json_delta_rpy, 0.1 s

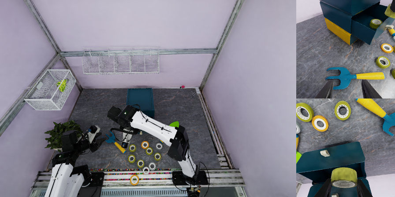R 238 32 196, 30 -1 -96, 24 97 6, 41. L 209 221 146, 64 -58 -50, -68 -74 0, 45. Camera -115 -65 899, 64 0 -77, -1 -100 -1

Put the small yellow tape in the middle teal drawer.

{"right": {"position": {"x": 14.0, "y": -0.4, "z": -0.2}, "rotation": {"roll": -0.4, "pitch": 0.4, "yaw": 0.2}, "grip": 0.00}, "left": {"grip": 0.50}}
